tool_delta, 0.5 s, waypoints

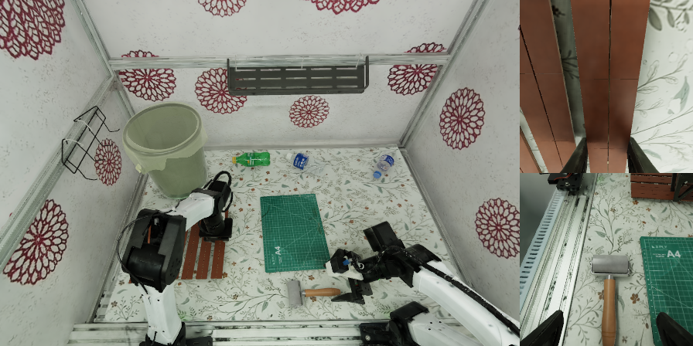R 186 764 245, -76 64 -5, -7 -1 100, 88. L -153 856 419, 2 100 0, 100 -2 -1, 35. Camera 878, -1 77 64, 100 2 0

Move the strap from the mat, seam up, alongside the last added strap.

R500500500500500500499 L500498505500501500494
